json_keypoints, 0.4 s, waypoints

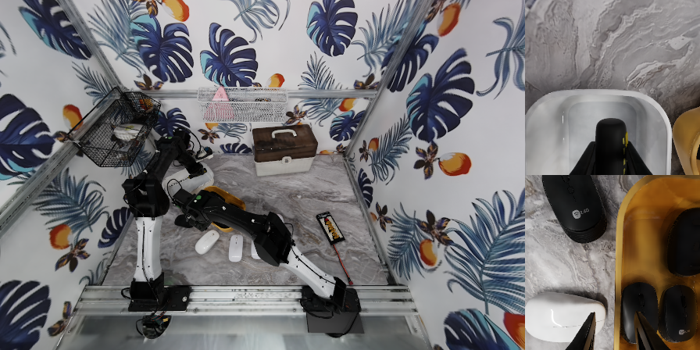R 273 177 86, 26 19 -95, 85 -50 14, 35. L 534 257 97, 22 -24 -95, -79 -61 -3, 28. Camera -56 -62 796, 63 0 -78, 0 -100 0
{"right": {"points": [241.8, 154.7, 199.1, 249.8, 190.8, 81.6, 297.0, 163.2, 89.4]}, "left": {"points": [507.4, 285.3, 210.2, 514.8, 242.1, 96.0, 552.6, 271.2, 97.4]}}

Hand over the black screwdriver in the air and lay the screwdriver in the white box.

{"right": {"points": [251.2, 156.1, 159.6, 258.0, 193.3, 42.4, 305.7, 167.1, 49.7]}, "left": {"points": [512.5, 286.0, 187.8, 526.5, 250.4, 73.6, 542.3, 262.6, 73.5]}}
